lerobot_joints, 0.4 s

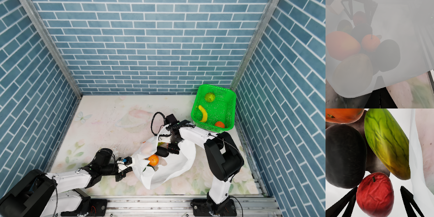R joints 31 103 67 -43 0 -50, 309 -122 40, 16 10 -98, 98 -17 14, 87. L joints -28 73 9 20 38 32, 172 92 35, 20 -81 -55, -97 -23 -2, 0. Camera -115 -55 880, 64 -1 -77, 0 -100 1
{"right_j1.pos": 30.6, "right_j2.pos": 103.3, "right_j3.pos": 66.8, "right_j4.pos": -42.5, "right_j5.pos": 0.0, "right_j6.pos": -50.2, "right_grip.pos": 93, "left_j1.pos": -28.2, "left_j2.pos": 72.8, "left_j3.pos": 9.2, "left_j4.pos": 19.7, "left_j5.pos": 37.9, "left_j6.pos": 32.3, "left_grip.pos": 0}

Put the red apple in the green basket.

{"right_j1.pos": 30.6, "right_j2.pos": 104.4, "right_j3.pos": 65.5, "right_j4.pos": -42.1, "right_j5.pos": 0.0, "right_j6.pos": -50.6, "right_grip.pos": 93, "left_j1.pos": -28.4, "left_j2.pos": 73.3, "left_j3.pos": 8.8, "left_j4.pos": 18.2, "left_j5.pos": 37.2, "left_j6.pos": 32.0, "left_grip.pos": 0}
